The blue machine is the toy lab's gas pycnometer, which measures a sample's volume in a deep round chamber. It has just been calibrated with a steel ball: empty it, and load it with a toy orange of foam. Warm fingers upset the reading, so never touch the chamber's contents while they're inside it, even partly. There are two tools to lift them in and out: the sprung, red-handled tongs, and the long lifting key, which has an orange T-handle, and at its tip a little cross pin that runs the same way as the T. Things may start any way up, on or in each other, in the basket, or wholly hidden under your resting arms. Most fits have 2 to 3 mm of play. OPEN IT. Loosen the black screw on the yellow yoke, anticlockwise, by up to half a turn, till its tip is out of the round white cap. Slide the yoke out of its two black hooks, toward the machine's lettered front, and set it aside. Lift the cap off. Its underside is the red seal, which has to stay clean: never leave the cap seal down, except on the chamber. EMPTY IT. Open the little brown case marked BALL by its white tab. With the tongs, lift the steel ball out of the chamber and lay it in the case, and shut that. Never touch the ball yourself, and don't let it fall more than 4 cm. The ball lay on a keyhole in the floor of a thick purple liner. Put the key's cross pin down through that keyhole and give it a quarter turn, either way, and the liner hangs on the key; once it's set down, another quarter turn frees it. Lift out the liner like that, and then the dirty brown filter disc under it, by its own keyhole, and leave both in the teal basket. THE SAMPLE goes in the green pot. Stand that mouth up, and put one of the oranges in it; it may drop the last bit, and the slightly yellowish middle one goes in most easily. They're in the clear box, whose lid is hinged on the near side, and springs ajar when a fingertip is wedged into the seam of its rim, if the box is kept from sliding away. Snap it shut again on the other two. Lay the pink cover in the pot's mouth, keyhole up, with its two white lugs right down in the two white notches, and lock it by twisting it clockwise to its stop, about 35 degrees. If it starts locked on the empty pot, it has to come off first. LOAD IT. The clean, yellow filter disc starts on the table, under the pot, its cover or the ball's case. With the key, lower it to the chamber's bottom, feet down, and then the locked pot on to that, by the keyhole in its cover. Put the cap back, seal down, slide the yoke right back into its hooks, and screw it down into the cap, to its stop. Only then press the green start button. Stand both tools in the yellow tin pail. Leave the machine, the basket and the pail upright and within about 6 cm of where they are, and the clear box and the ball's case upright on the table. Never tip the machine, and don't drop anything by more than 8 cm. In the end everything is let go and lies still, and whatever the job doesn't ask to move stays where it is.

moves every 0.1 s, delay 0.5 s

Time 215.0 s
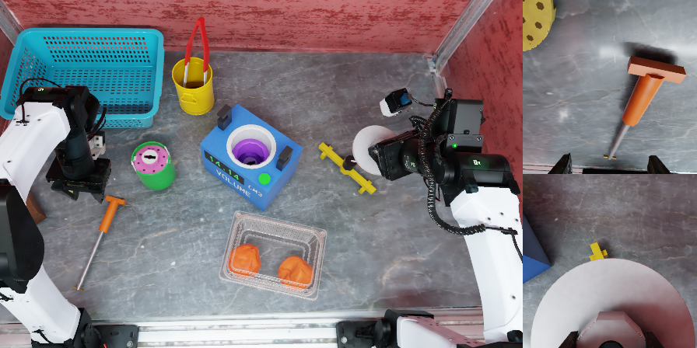C567 R567664337477580556593500538036 L421693317492595468600506493044

L509505488490498496500
L506504488491498497500
L505504489491498497500
L505504489492498497500
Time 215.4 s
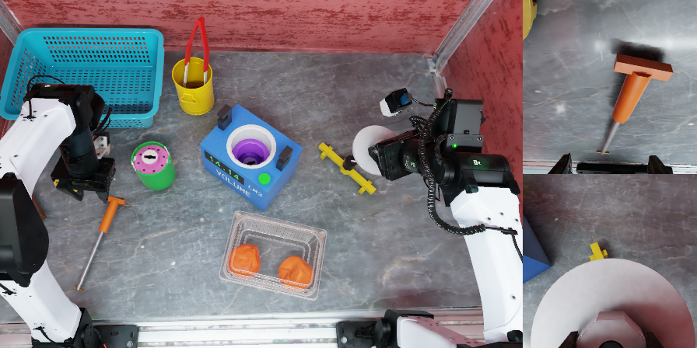C567 R567664337477580556593500538036 L423693317494593465600504493044

L505504489492498497500
L504503490493499498500
L503502492495499499500
L501501495497499499500
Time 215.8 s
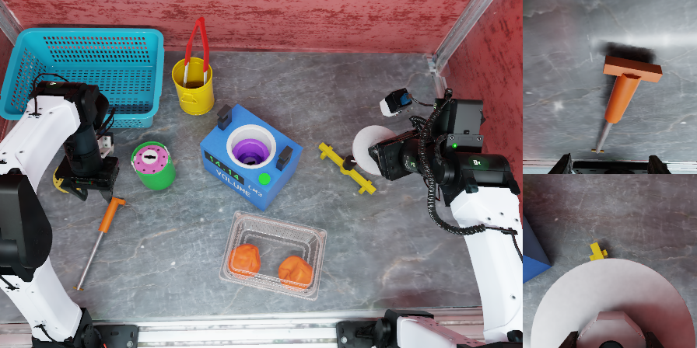C567 R567664337477580556593500538036 L424693317495593463600503494044

L500500497
hold
hold
hold
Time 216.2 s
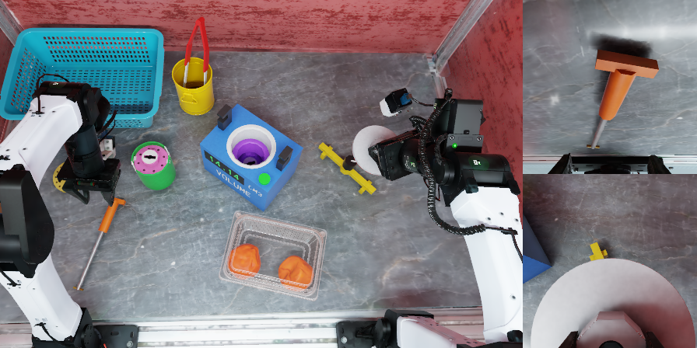C567 R567664337477580556593500538036 L425694315497591458600500495044

hold
L499507502501501500500
L500513504502501500500
L500525504
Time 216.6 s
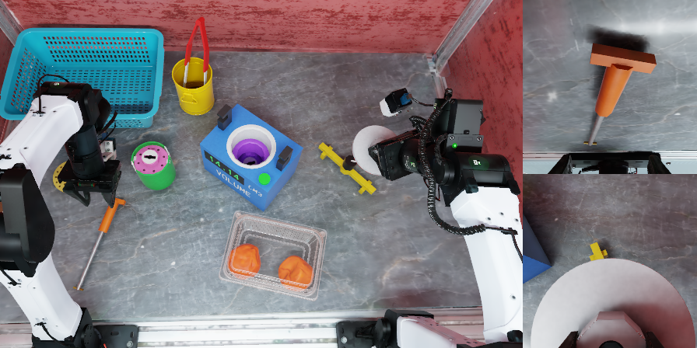C567 R567664337477580556593500538036 L425694314498590457600500495044

L500534506503501500500
L500538503503501500500
L500538501504501500500
L500529500504501500500
L500522500503501500500
L500514504504501500500
L500509505503501500500
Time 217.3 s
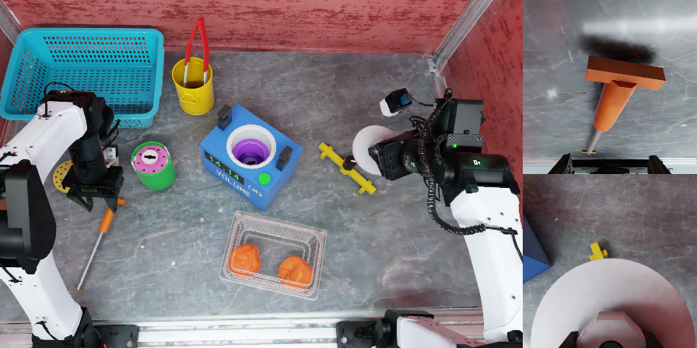C567 R567664337477580556593500538036 L425702312498589455600500495044

L500505505503501500500
L500504505
L500504505
L500503504
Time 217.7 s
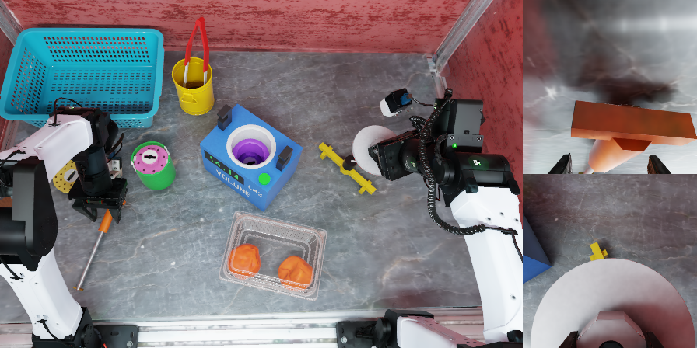C567 R567664337477580556593500538036 L425709310498589454600500495044

L500503503
L500502502
L500501501501500500495
L501500500500500500495
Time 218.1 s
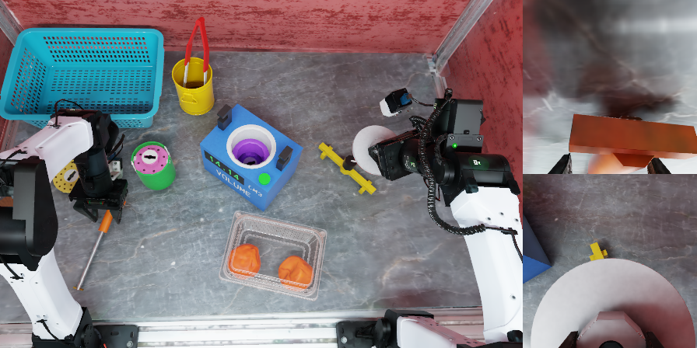C567 R567664337477580556593500538036 L425709310498589455600500495044

L501500500500500500494
L501500500500500500494
L500500499500500500494
L500500499500500500494
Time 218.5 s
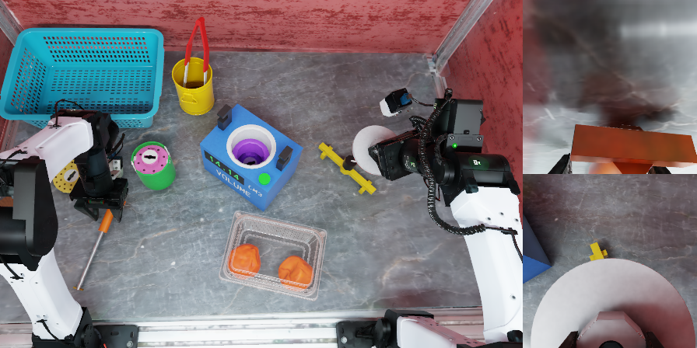C567 R567664337477580556593500538036 L425710311498590457600500495043

L500500500500500500494
L500499500500500500494
L500499501500500500494
L500499501500500500494
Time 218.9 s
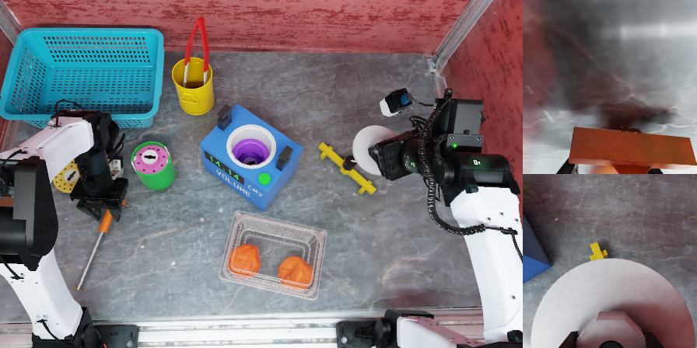C567 R567664337477580556593500538036 L425710311498590457600500495034

L500499501500500500494
L500499501500500500494
L500499500500500500494
L500499501500500500494
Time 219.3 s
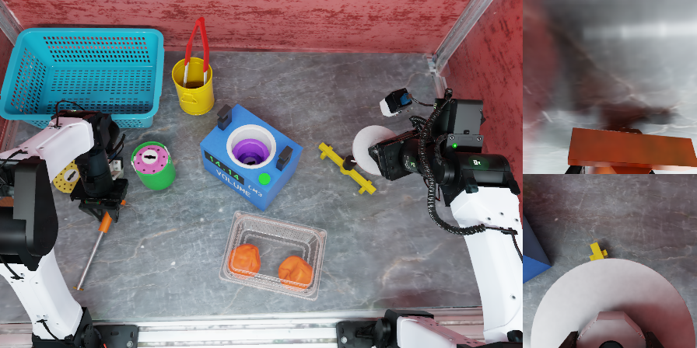C567 R567664337477580556593500538036 L425710311498590456600500495025

L500499501500500500494
L500499501500500500495
L500499501500500500495
L500493498499500500507
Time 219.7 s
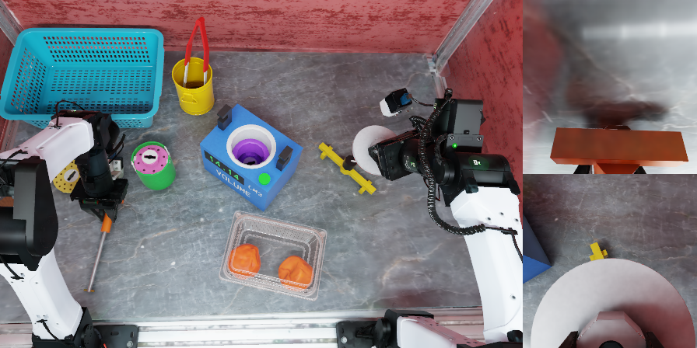C567 R567664337477580556593500538036 L425710311498590456600500495018

L500488496498500500500
L500478495
L500469494
L500469497
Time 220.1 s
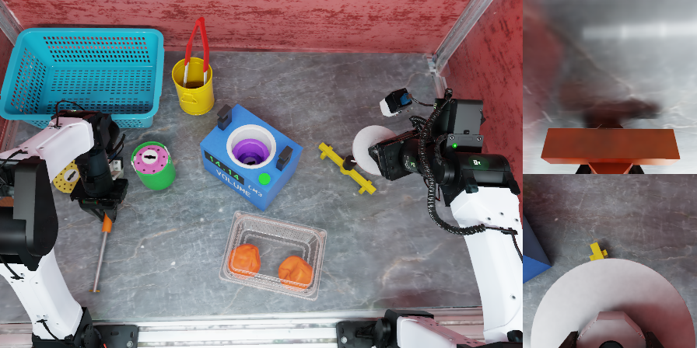C567 R567664337477580556593500538036 L425710311498590456600500495018

L500471499502500500500
L500478499
L500484497
L500488497
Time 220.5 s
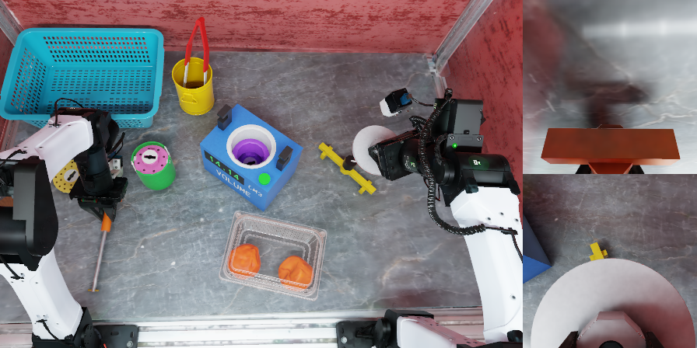C567 R567664337477580556593500538036 L425708311498589455600500495018

L500490498
L500490498
L500490499
L500491499
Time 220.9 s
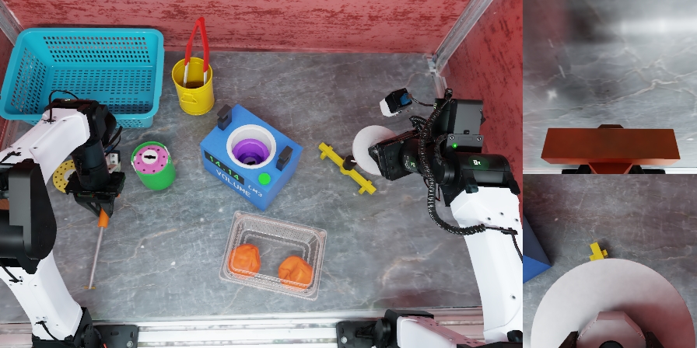C567 R567664337477580556593500538036 L425703311498589455600500495018

L500494499
L500498499
hold
hold
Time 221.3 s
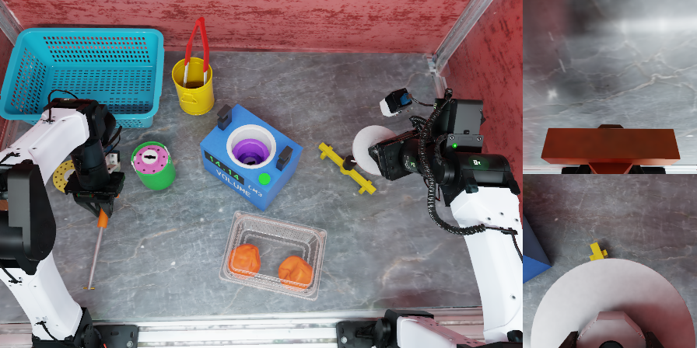C567 R567664337477580556593500538036 L425702311498590456600500495018

hold
L500492499
L500484498
L503473499505501500500
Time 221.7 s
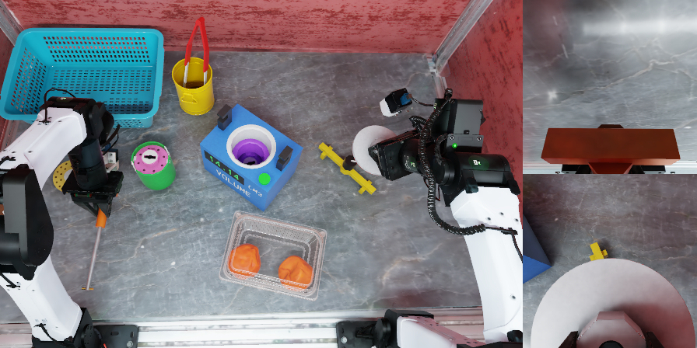C567 R567664337477580556593500538036 L425700311498590456600500495018

L505465499510502499500
L509464498515504499500
L511466499519504498500
L514469499521505497500
L515473498521505497500
L518474503522505496500
L521473508524505495500
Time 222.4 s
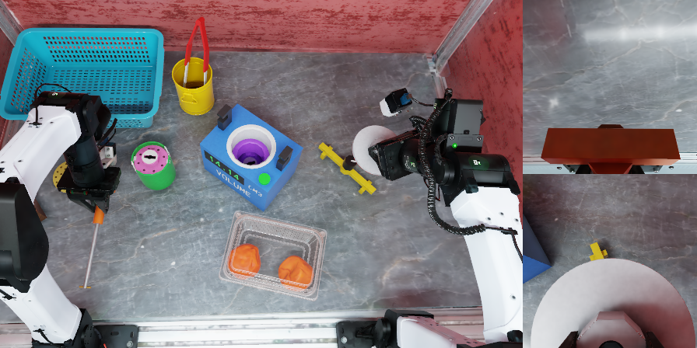C567 R567664337477580556593500538036 L427690311498594466600500493018

L525471514524505494500
L527469517525505494500
L531467523525506493500
L535462529527506492500
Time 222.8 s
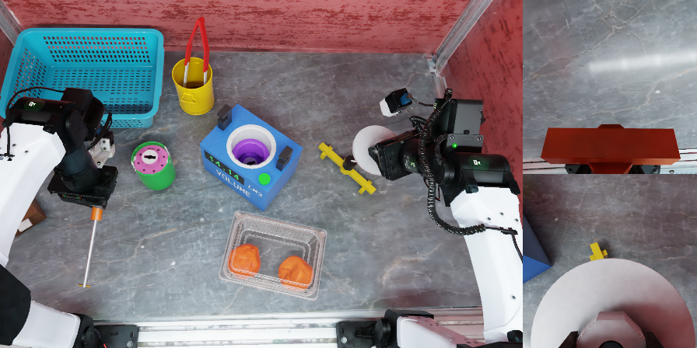C567 R567664337477580556593500538036 L431677309498599489599500485018

L539457534528506491500
L542454537529506490500
L544453538529506489500
L545452540530506489500
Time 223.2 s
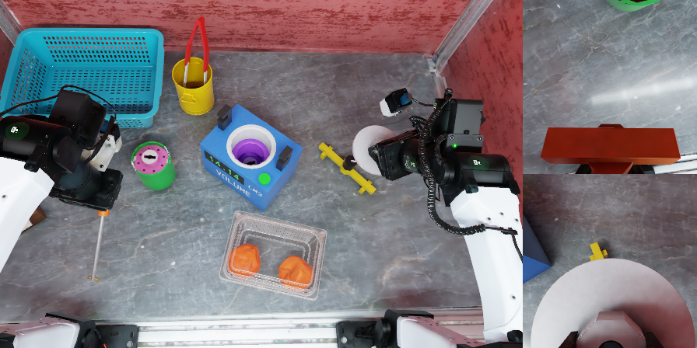C567 R567664337477580556593500538036 L439667308503599510597500476018

L547449541530506488500
L549446541531506487500
L551444543531506486500
L553444544531506485500
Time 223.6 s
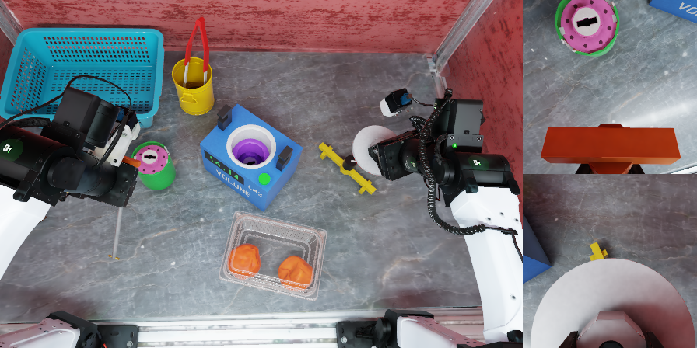C567 R567664337477580556593500538036 L453654314514593533593498464018

L551450544528505485500
L550456543525505486500
L547461541523505487500
L548465541522505487500
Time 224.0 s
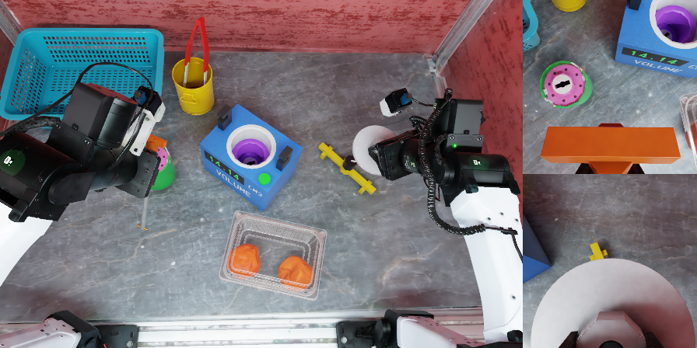C567 R567664337477580556593500538036 L466641320528581551589499454018

L550468541522506487500
L549470539521506487500
L550476540520507488500
L551481540519507488500
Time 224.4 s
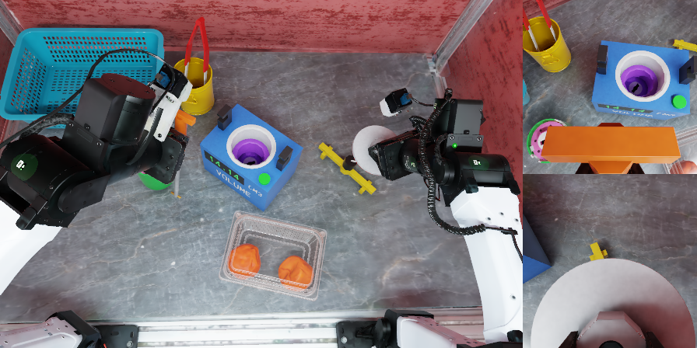C567 R567664337477580556593500538036 L478634326538571560585499448018

L549486538518507488500
L544496533516507489500
L538505528514506490500
L525514519511504493500
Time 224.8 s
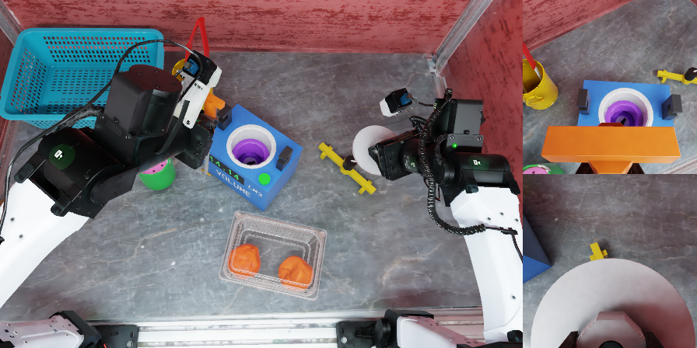C567 R567664337477580556593500538036 L489632333546561565582499443018

L515518511508503494500
L508517506508502495500
L504511502508502494500
L502502501508501494500
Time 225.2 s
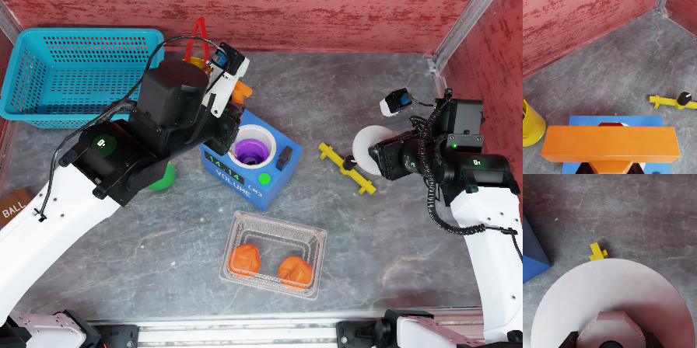C567 R567664337477580556593500538036 L499634339552553566579500438018

L501498501508501495500
L501500500503501498500
L500505499499501502500
L497507496494501506500
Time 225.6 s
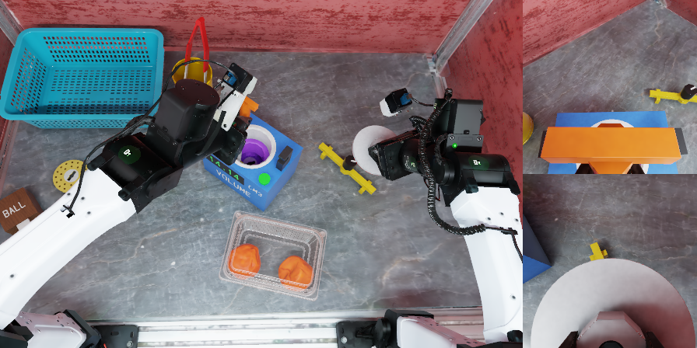C567 R567664337477580556593500538036 L500647339553555565578500437018

L495509494490501509500
L496507494489501511500
L497508496488501511500
L497510496487501512500
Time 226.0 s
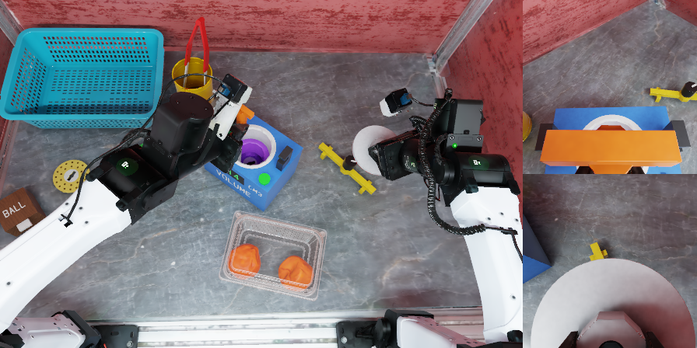C567 R567664337477580556593500538036 L499648338553553566578500437018

L496512495487501512500
L497510496488501511500
L498509497489501511500
L502505502493501507500
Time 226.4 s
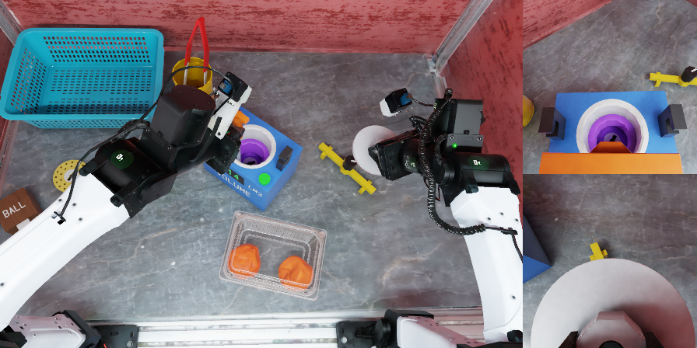C567 R567664337477580556593500538036 L497647336549563560578500437018

L505503506496501505500
L505505506498501503500
L505506506
L506507506
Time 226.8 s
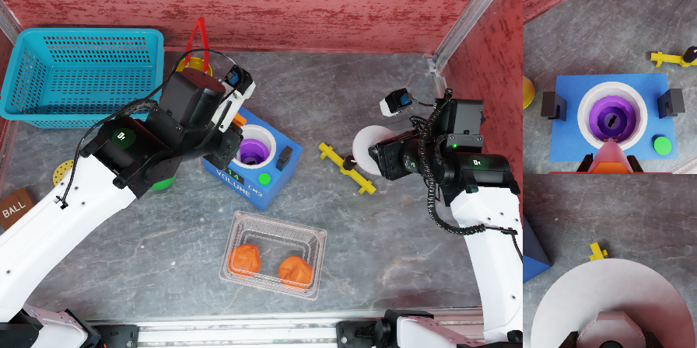C567 R567664337477580556593500538036 L496646334543574552578500437018

L507507507
L508506509
L510506511
L511506512
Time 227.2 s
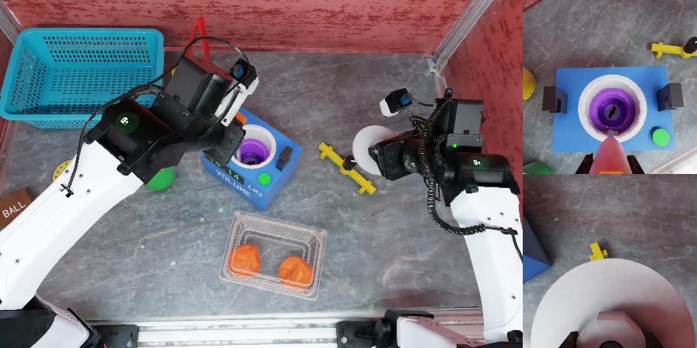C567 R567664337477580556593500538036 L496645334540577550578500437018

L511506513
L510505512
L510503511
L509502511502501499500
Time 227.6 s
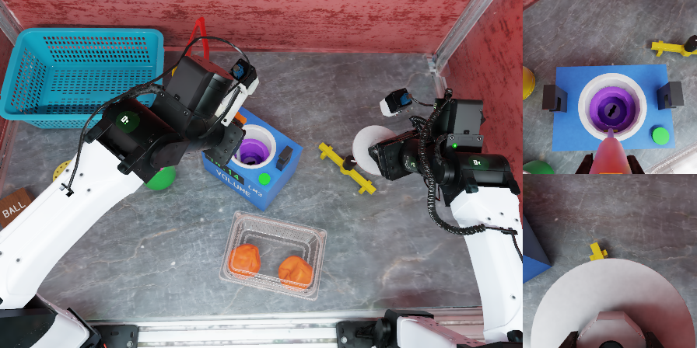C567 R567664337477580556593500538036 L496645334540578549578500437018

L509502511502501499500
L509502510503501499500
L508501510503501498500
L507498509503501497500
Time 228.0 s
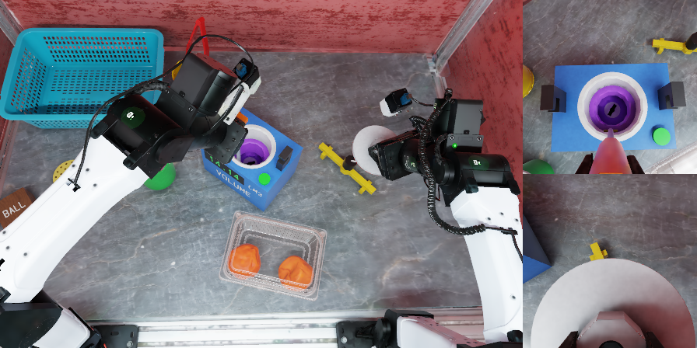C567 R567664337477580556593500538036 L496646335539579548578500437018

L506496507503501497500
L505497506503500498500
L502498504
L501499502
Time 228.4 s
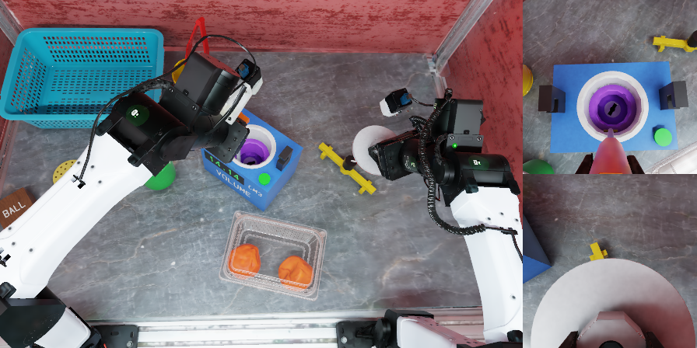C567 R567664337477580556593500538036 L497648335538580547577500436018

hold
L499502500
L499502499
L499502499
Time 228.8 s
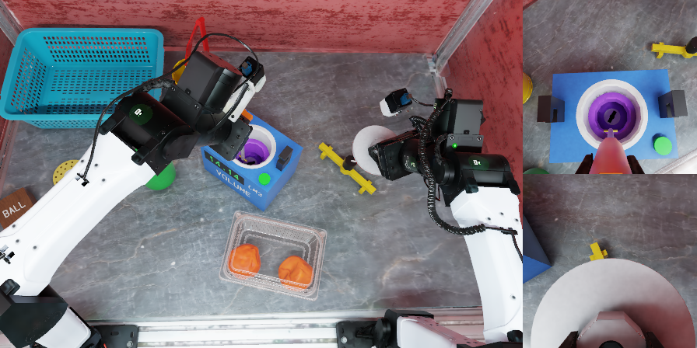C567 R567664337477580556593500538036 L499646337540577549577501436018

L499502499
L499502499
L499502499
L499502499
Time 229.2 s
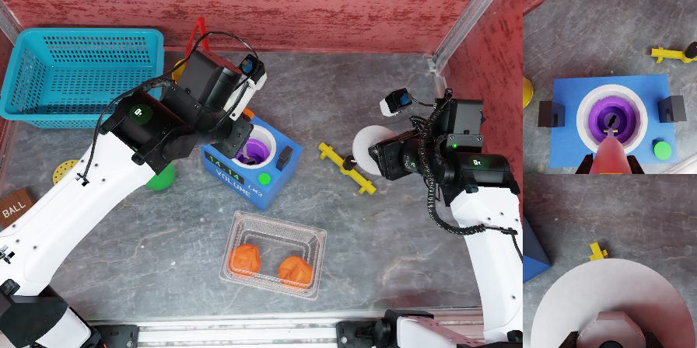C567 R567664337477580556593500538036 L499646338541577549577501436018

L499502499
L498503501498494500490
L497504504498488500490
L497505507497480500490
L498505508496474500490
L500502510497471499490
L500497510498469499490
L499495510500468497490
L498495510501468496490
L493499506501468495490
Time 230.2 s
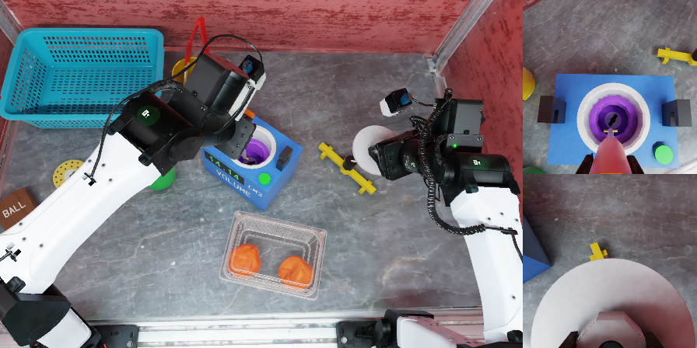C567 R567664337477580556593500538036 L500650339532579552585499448018

L490501503502469494490
L487502500502469493490
L487503499503469493490
L486508497502469494490
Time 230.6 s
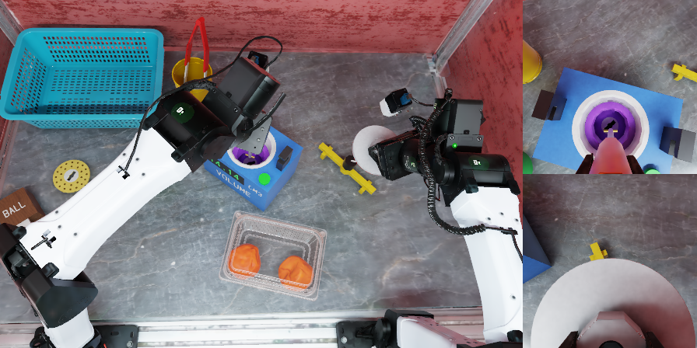C567 R567664337477580556593500538036 L503650341521579557595497469017

L486512496501469496490
L486515496501470497490
L487514495501472498490
L489508497502476498490
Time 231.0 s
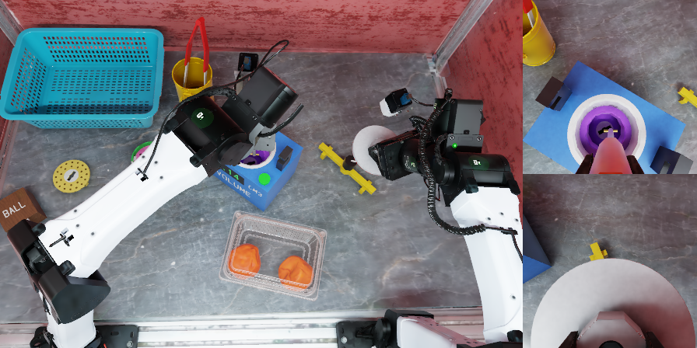C567 R567664337477580556593500538036 L503650341511577562599490494018

L491503498503481499490
L491498500503486500490
L491499501502490502490
L493500501502493503490
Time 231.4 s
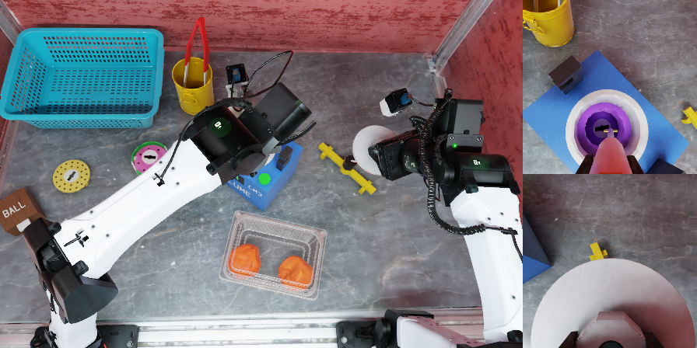C567 R567664337477580556593500538036 L502656339499578563597486519018

L493500501502495504490
L494501501501497504490
L494501502501497504490
L494500501501497504490
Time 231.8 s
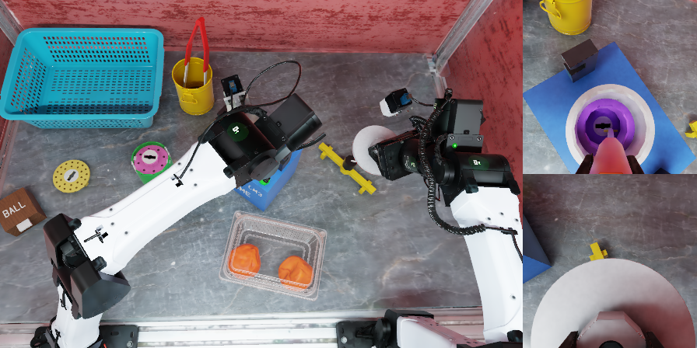C567 R567664337477580556593500538036 L502659338492578563593483532018

L493498501502497504490
L493496501502497504490
L493494501502498503490
L493495501502498503490
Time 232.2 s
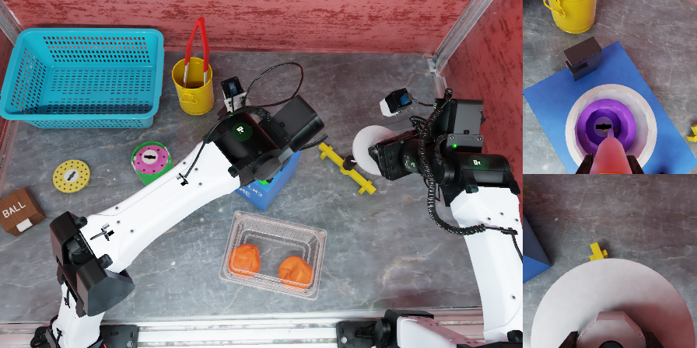C567 R567664337477580556593500538036 L503660338491578562593484533018

L494496501502498503490
L495497500
L498497500
hold
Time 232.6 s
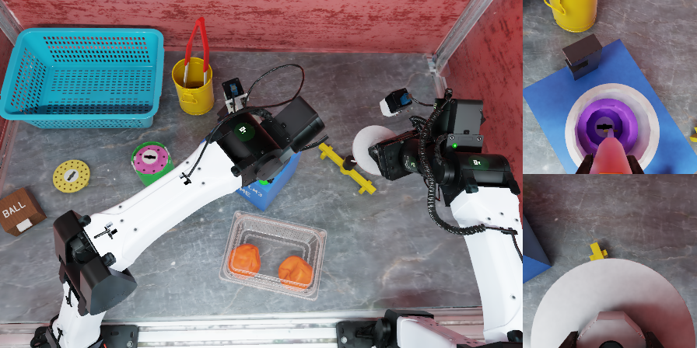C567 R567664337477580556593500538036 L502660338490578562593485534018

hold
hold
hold
hold
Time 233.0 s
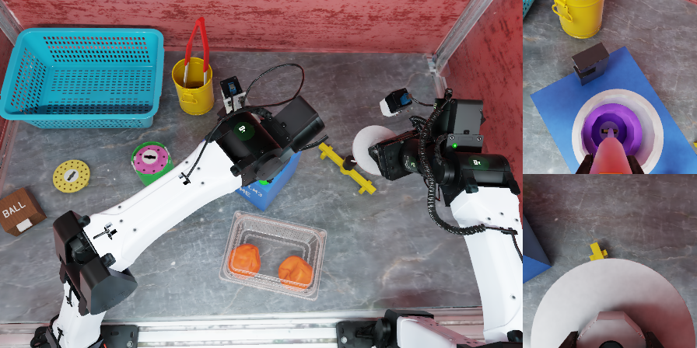C567 R567664337477580556593500538036 L501659339487576563593487535018

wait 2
L501500499
L502500498501500498490
L502501497
L501501497
L500500497
L499497498
L498496499
L498496499
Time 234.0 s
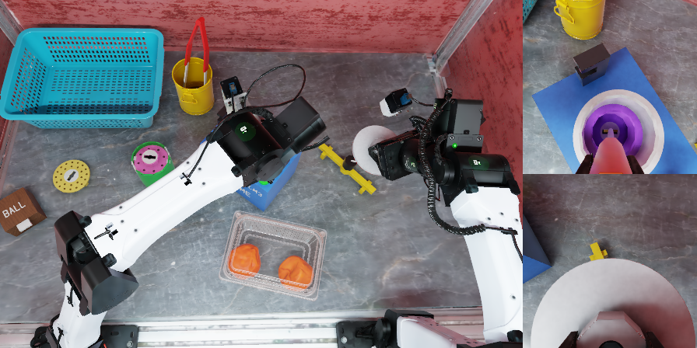C567 R567664337477580556593500538036 L502660338487576563593487535018

L498498499
L498498499
L499498500500500499490
L500498500
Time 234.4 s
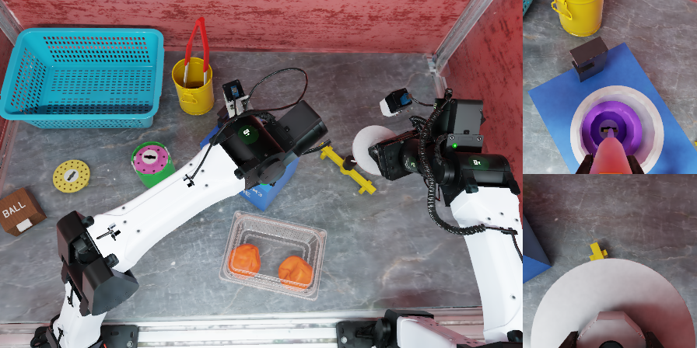C567 R567664337477580556593500538036 L502661338487576563593487535018

L500500500500500500490
L500503500
L501505501499500501490
L501508501
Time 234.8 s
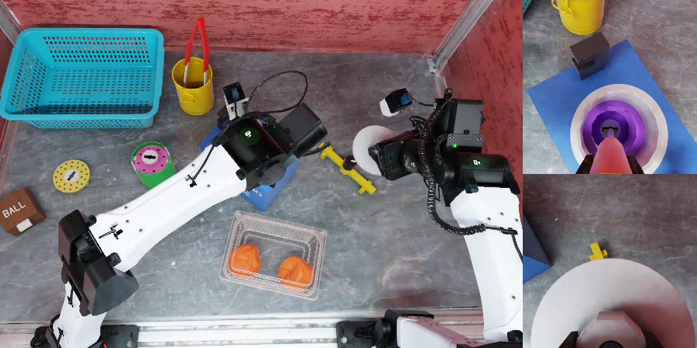C567 R567664337477580556593500538036 L502662338486577563593488535018

L501508501498500502490
L502509501
L502509501
L501507501
L501505500
